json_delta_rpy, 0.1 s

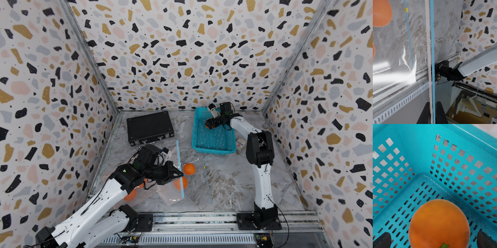R 580 -135 79, 55 37 -75, 55 -83 -1, 87. L 150 71 226, 11 -83 -55, 7 -55 84, 3. Camera -105 64 882, 64 -3 -77, -1 -100 2

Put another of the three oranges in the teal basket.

{"right": {"position": {"x": -17.8, "y": 1.4, "z": 12.8}, "rotation": {"roll": -0.7, "pitch": -0.8, "yaw": 2.3}, "grip": 0.92}, "left": {"grip": 0.00}}
